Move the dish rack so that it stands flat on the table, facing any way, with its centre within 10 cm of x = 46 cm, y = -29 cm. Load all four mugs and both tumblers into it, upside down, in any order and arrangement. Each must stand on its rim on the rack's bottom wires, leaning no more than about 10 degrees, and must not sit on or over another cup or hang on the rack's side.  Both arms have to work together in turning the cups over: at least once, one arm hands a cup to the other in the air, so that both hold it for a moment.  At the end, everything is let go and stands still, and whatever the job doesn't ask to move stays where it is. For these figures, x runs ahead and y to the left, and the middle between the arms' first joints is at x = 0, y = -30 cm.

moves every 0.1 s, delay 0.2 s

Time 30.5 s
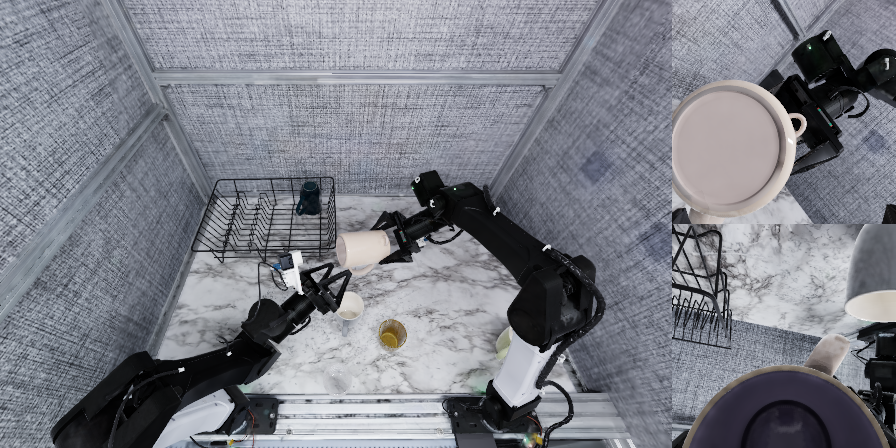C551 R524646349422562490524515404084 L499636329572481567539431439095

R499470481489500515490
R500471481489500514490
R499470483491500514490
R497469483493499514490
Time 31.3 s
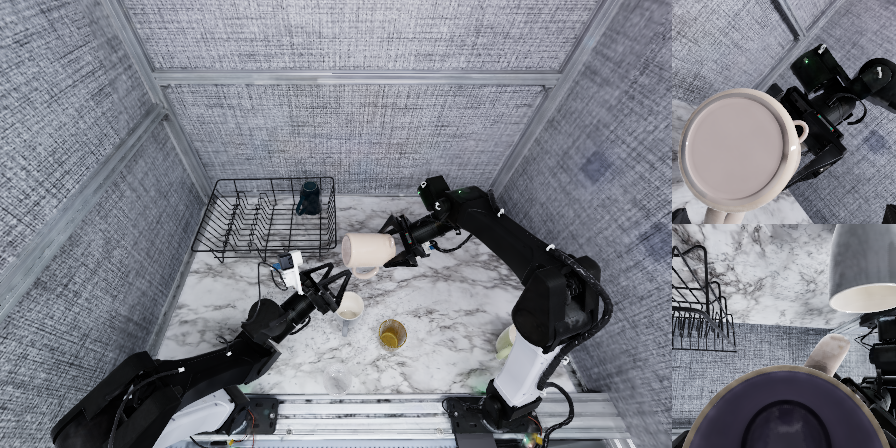C551 R527647347420559488517504402084 L499636329572481567539431439095

R493468486497497514490
R493474489497497512490
R494482492497498510490
R494489496497498508490
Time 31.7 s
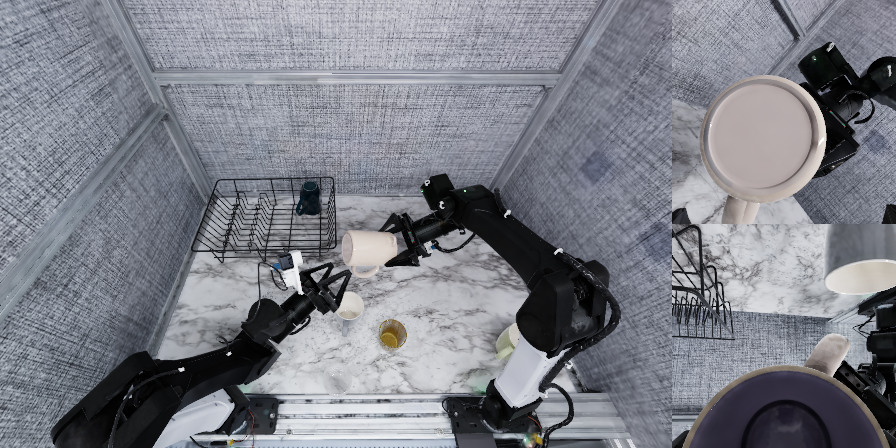C551 R527642345418555488518505402084 L499636329572481567539431439095

R495492498498499506490
R497494499499499504490
R498497500
hold
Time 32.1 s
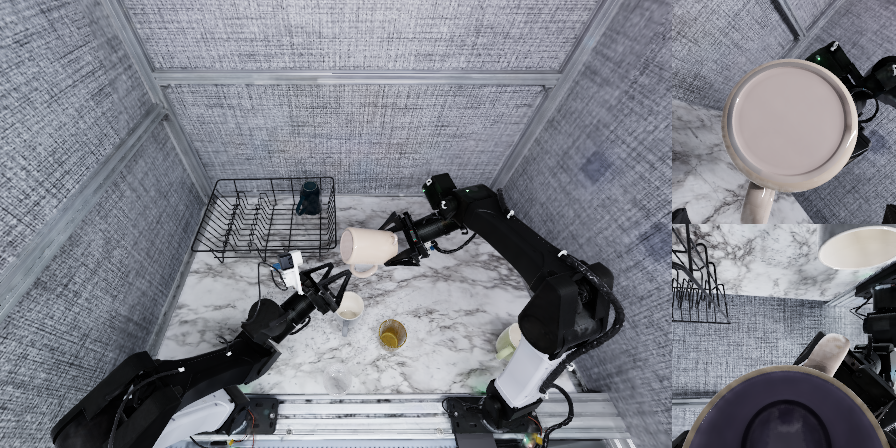C551 R525639343414550486518503402084 L499636329572481567539431439095

hold
hold
hold
hold
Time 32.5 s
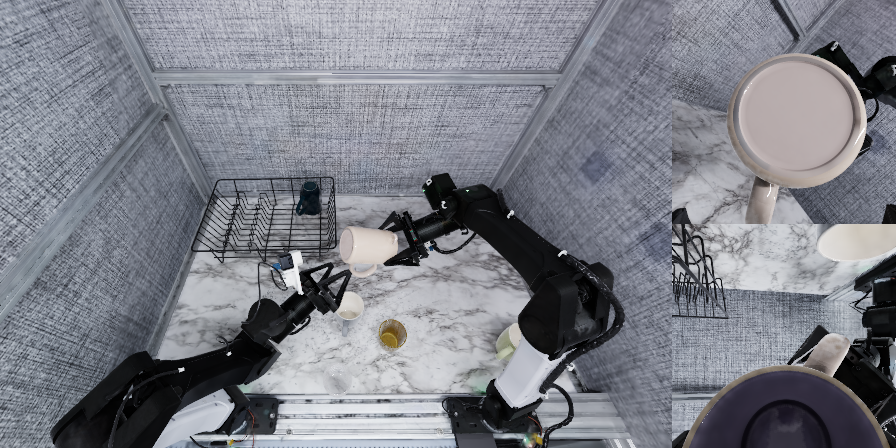C551 R525638343414548485519503402084 L499636329572481567539431439095

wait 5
L508492507501499499500
L515483514503498498500
L524482519503499499500
L529482521
L528485520501500499500
L526488522500500500500
L519484524
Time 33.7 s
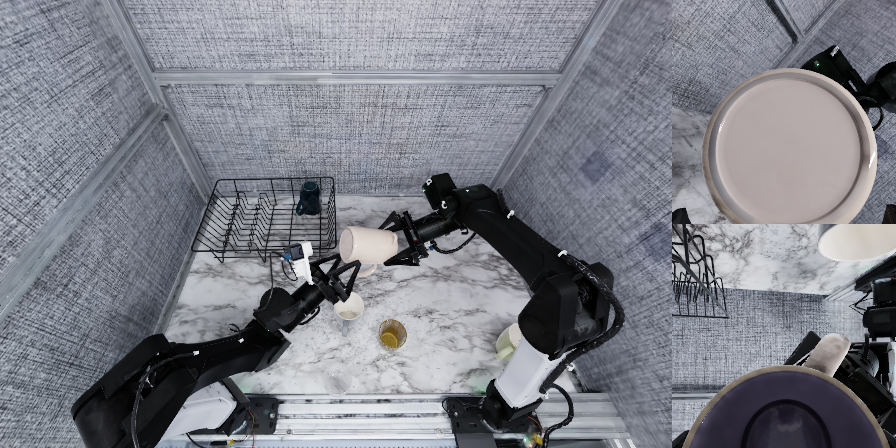C551 R525638343414548485519503402084 L505633334572481567539432438095

L515483525
L510484522
L507487519500499499500
L506497510499500500500
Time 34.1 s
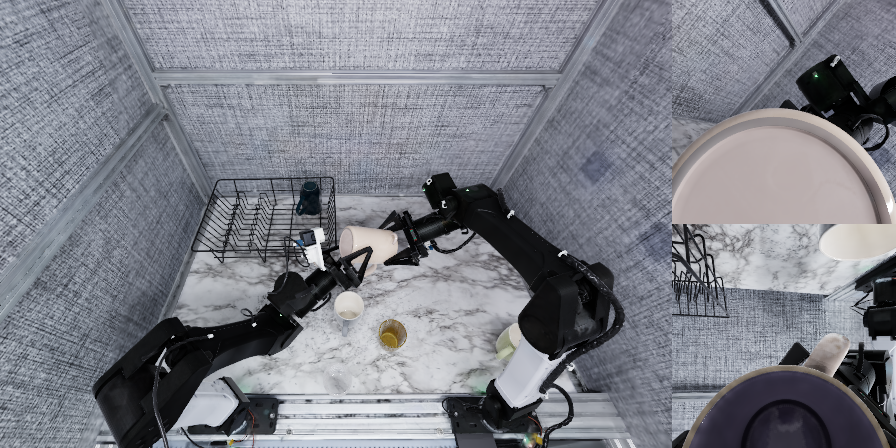C551 R525638343414548485519504402084 L511628341572480567539432438095

L506507504497501501500
L505507501497501501460
L505505501498501500460
R500502500 L505504500499501500460
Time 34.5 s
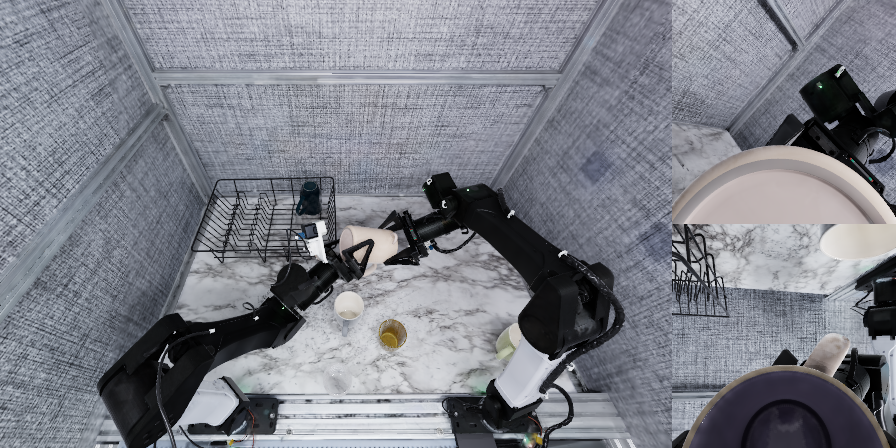C551 R525638343413548485519504402084 L511627343571481568540432439090

R500502501 L505503501499501500460
R500502500 L505503501499501500460
R500502500 L504503501
L504503501
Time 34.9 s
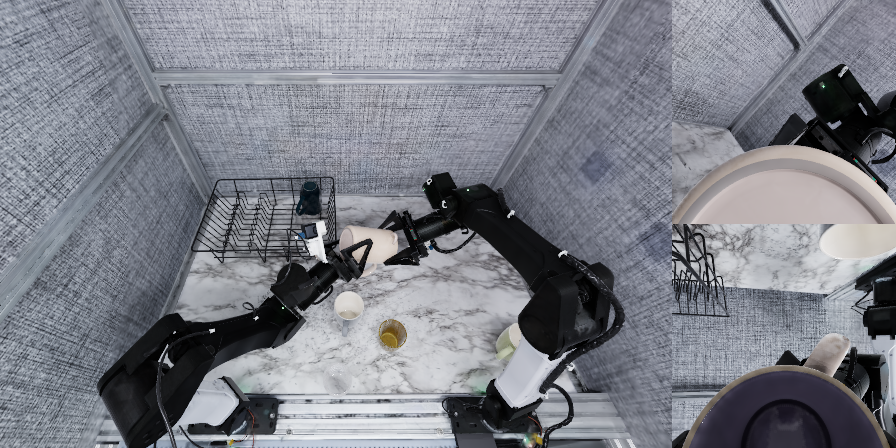C551 R525638343413548485519504402084 L511627344571481568540432439086

R500502499499500500514 L502488498503501496490
R500502497498499500512 L500472496507501493490
R500502496498499500511 L498460493511501490490
R508503495496499498500 L490452491512501491490
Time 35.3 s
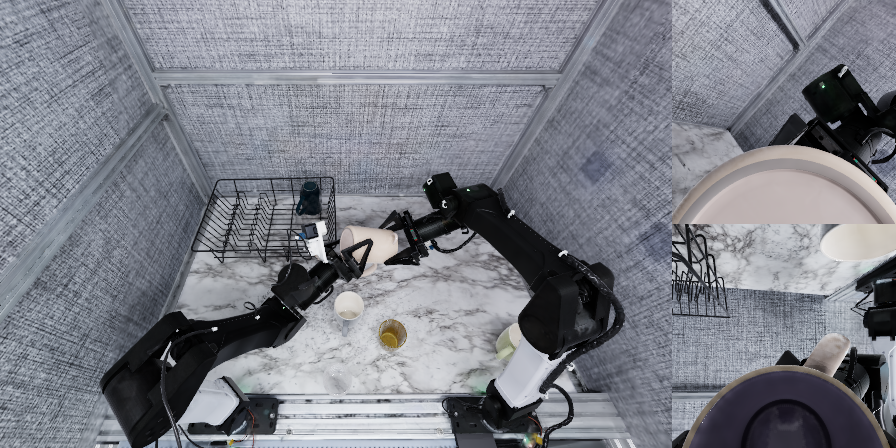C551 R525638344413548485519504402089 L512629344571482568540432439086

R516504494495498496500 L481447489514502491490
R523502497496498495500 L479448500513501498490
R527504500497499495500 L479451510512499504490
R528519492500496490500 L478460522510498512490
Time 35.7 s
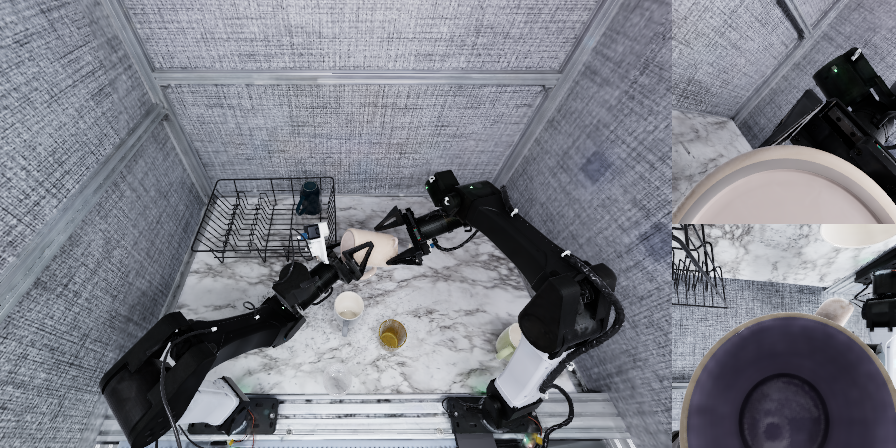C551 R526634344412546485520506402095 L511630344573485567541432440086

R527534483503493486500 L478466527508499516490
R520534482502493486500 L483466517509500512490
R525540477503491484500 L481468515509500512490
R532540473506490482500 L480469515509501513490
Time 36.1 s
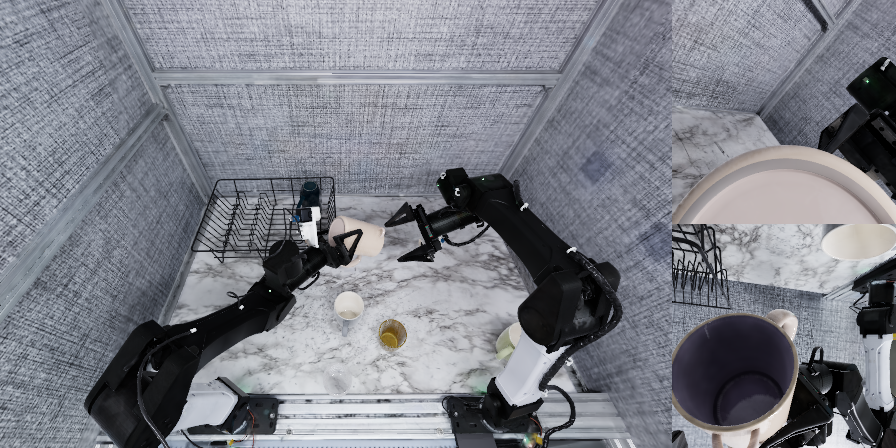C551 R532635344414548485522510403095 L504629353572498569553437443086

R534539471507490481500 L480465516510502512490
R538537468508488481500 L473463522510500512490
R540534468508487481500 L472466524509500513490
R541535468507487481500 L473472524508500514490
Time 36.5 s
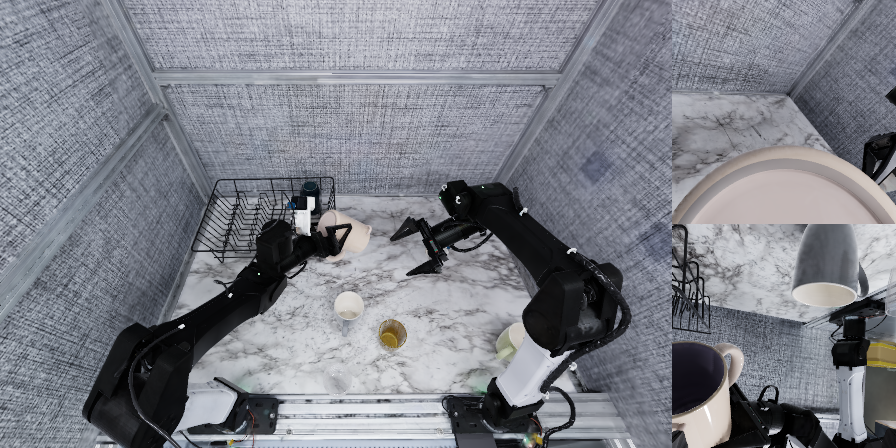C551 R538643339420558483530514406095 L498632360571513569562444445086

R543534467506487480500 L472476527507500515490
R543532467506486481500 L472478528506500516490
R545530466505486481500 L472478530506500516490
R536525471502488484500 L480474521508501511490
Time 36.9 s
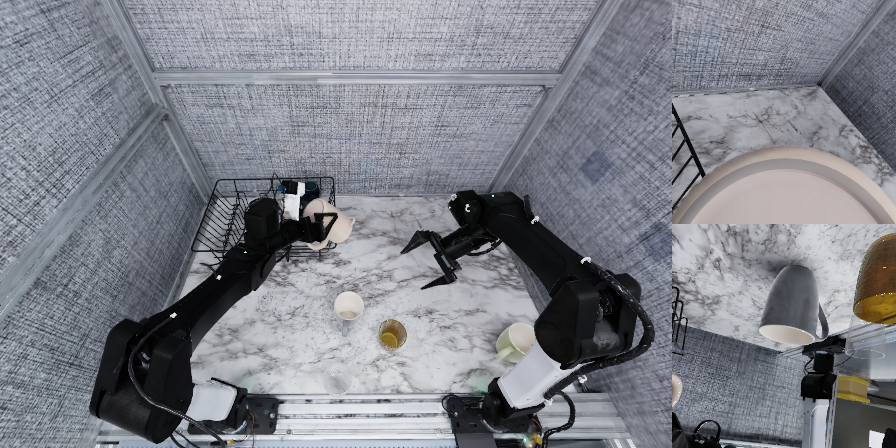C551 R547650334429568483541520411095 L488632369567526570572453448086

R537524470501488483500 L482476522508500511490
R539524469501487483500 L483479525507500512490
R545525465502486482500 L479479534507499514490
R538521469500488484500 L481476528508498511490
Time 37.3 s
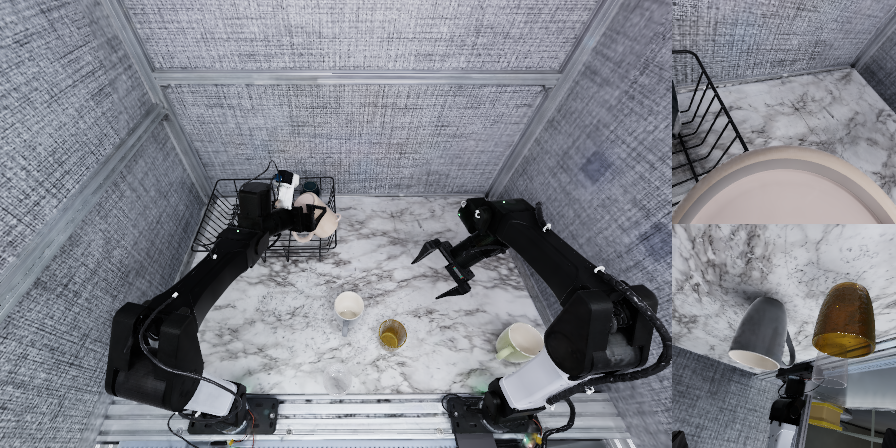C551 R555654329438576483550523417095 L481635376561538569579461452086

R539520468500487484500 L481480529508497512490
R542520467499486484500 L483484531506497514490
R548522464500485482500 L482486540506497516490
R551520464501484481500 L482491543505495517490
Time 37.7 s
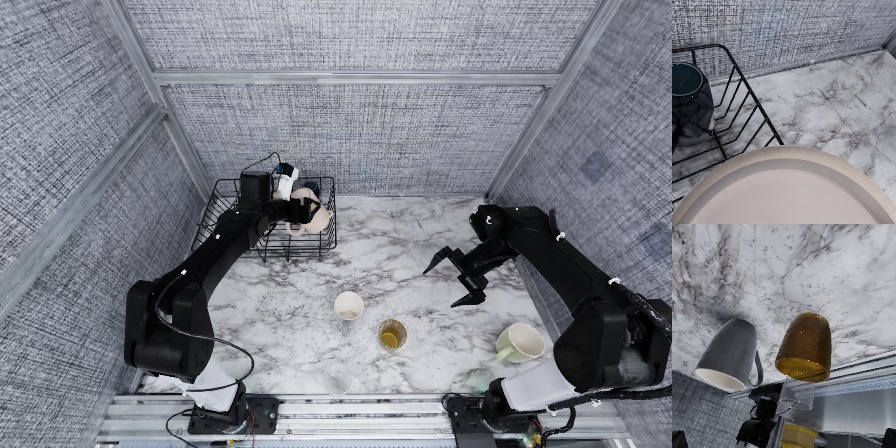C551 R563658325446583485559524423095 L476639385555548568583470454086

R551518464501482481500 L483496541505495518490
R552517464501482481500 L486498540504495518490
R552516465500482481500 L493501536503496517490
R551515465500483482500 L497504533502496515490
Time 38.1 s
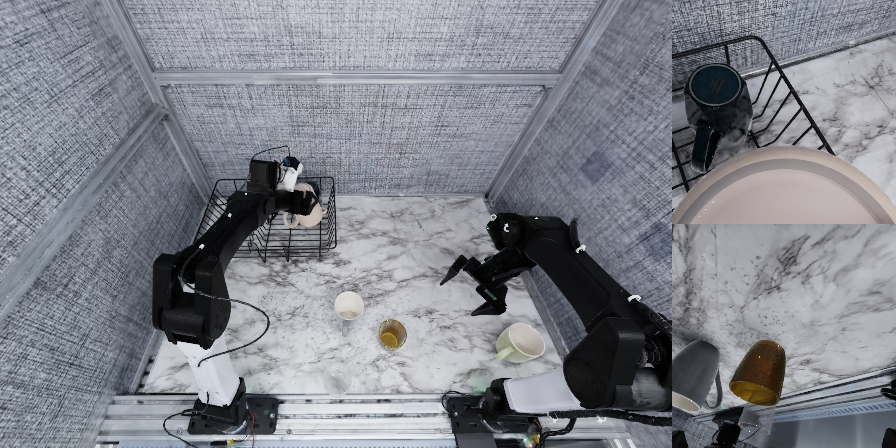C551 R575661321458590488569523431095 L473646397544560567589482457086

R551513466500483482500 L503506529502497514490
R539512469497485485500 L506497521504499510490
R541511470498484484500 L504498512503500506490
R545512470498484483500 L501500505502500504490
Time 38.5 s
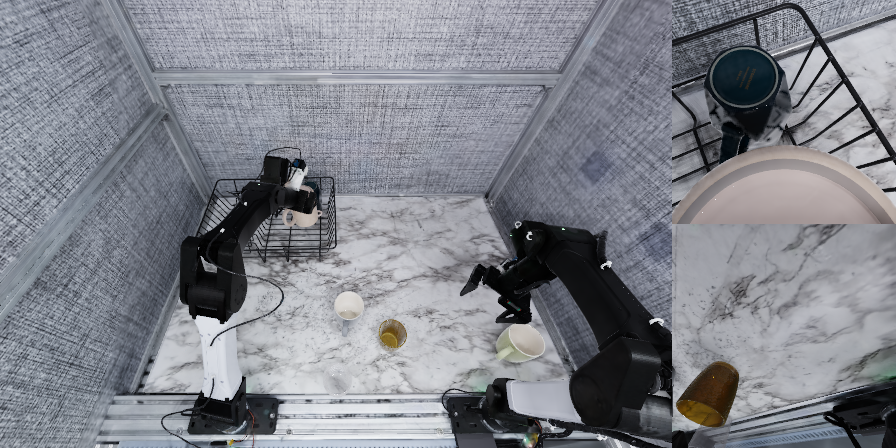C551 R588662316470595493578520440095 L472657406532571563592493461086

R548512470499485483500 L499500505503499503490
R546511470499486484500 L500494506505499502490
R539511471498487486500 L501489506506500501490
R534512471496490487500 L502484507507500500490
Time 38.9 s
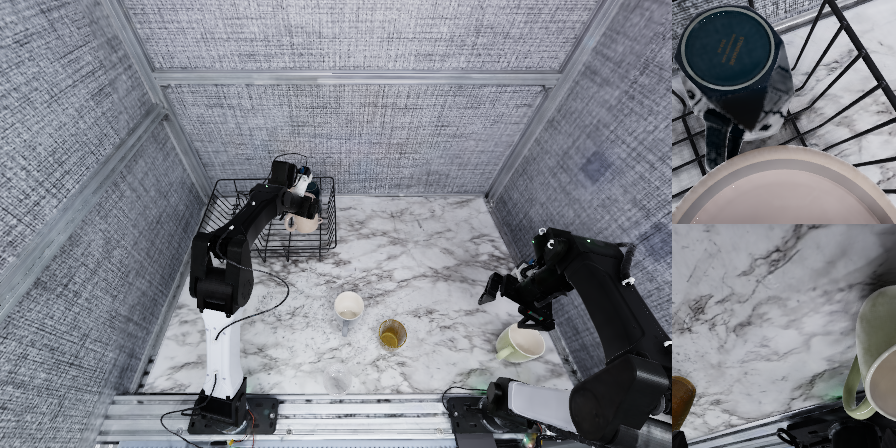C551 R598663313480598497584515448095 L472664406529575559592495461086

R528511473495491489500 L503480508508500500490
R521511476494492491500 L503480508508500500490
R518511476493493492500 L503480508508500500490
R515511477492494493500 L503481508507500500490
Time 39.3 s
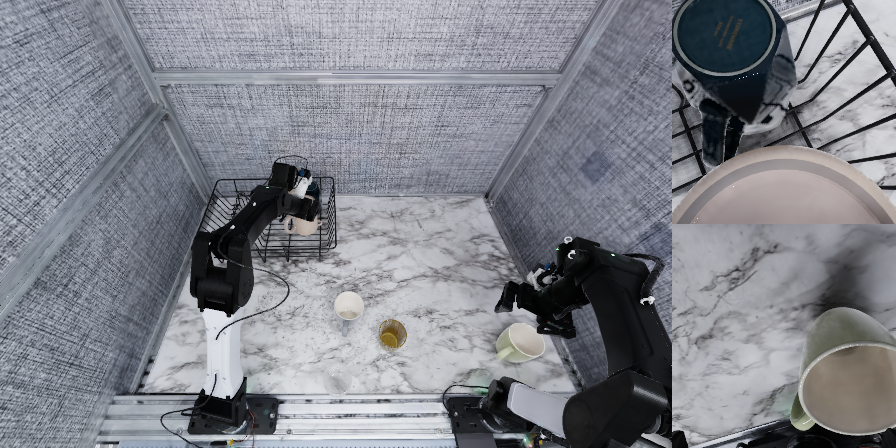C551 R608663309491599504588510455095 L472666405528576558592495461086

R514511476492495493500 L502482507506500500490
R513511477492496494500 L501484505505500500490
R512511476492497494500 L500485504504500499490
R512511477491497494500 L500486503504500499490
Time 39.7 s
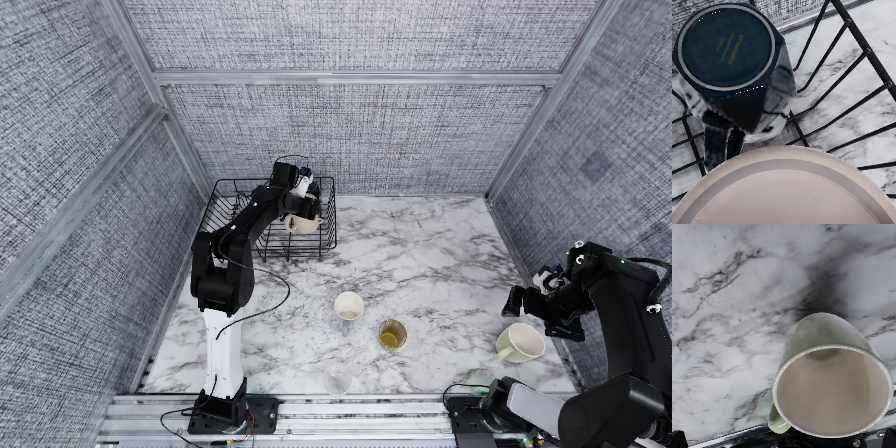C551 R611663307494600505590508458095 L472665406528575560592497461086

R510511478491497495500 L500487502503500499490
R507511479491497496500 L500488501
R505511480490498496500 L500489500
R504511481490498497500 L500489500
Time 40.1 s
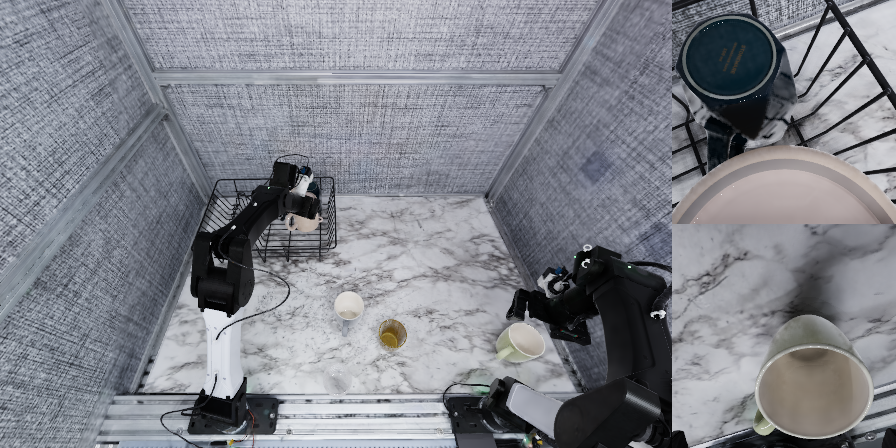C551 R614663306496600506591506459095 L473664407528574561592497461086

R503510481490498497500 L500490500
R503510481490498497500 L500491500
R503508483491499497500 L500494500
R503505488494500497500
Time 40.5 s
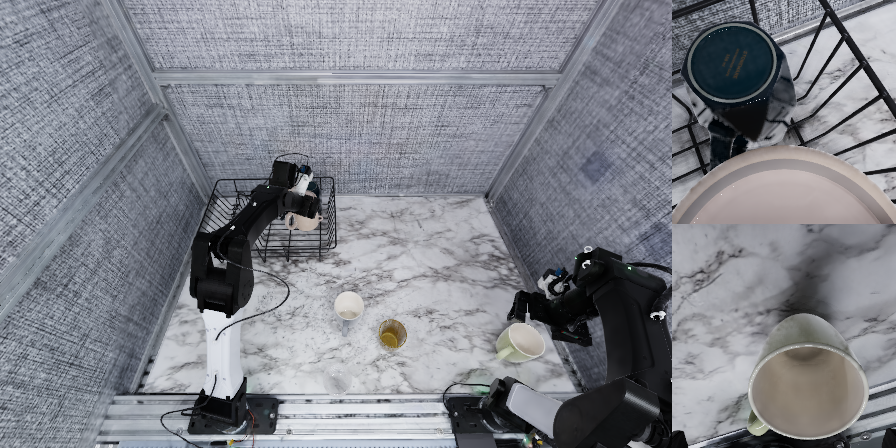C551 R614664304497600505591504460095 L473663407528573562592498461086

R502502492496500499500
R500501495
R499500497 L500502500
hold
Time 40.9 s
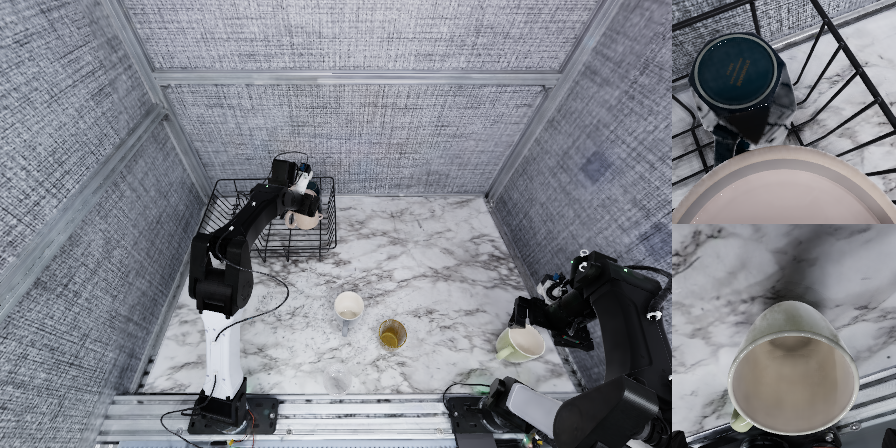C551 R615666302499600499592500460095 L473661407528572563592498461086

hold
L500503500
L500503499
L500503499
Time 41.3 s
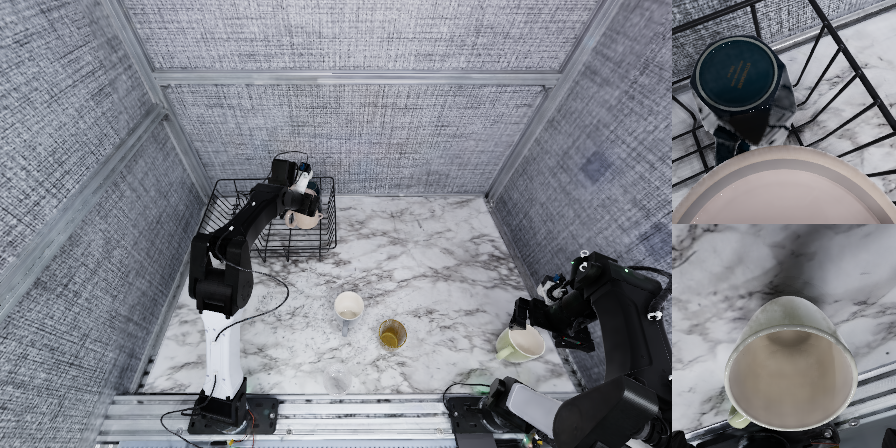C551 R615666301499600498592500460095 L473661407529572563592498461086

L500503499
L500504499
L499503500
L499503499
L500503499
L500503499
L500503500
L499503500
L500503500
L500503500
L498513501498494501490
L494524503497488501490
L495527504497485502490
L498530505498485502490
L502534505498488502490
L503538505498490501490
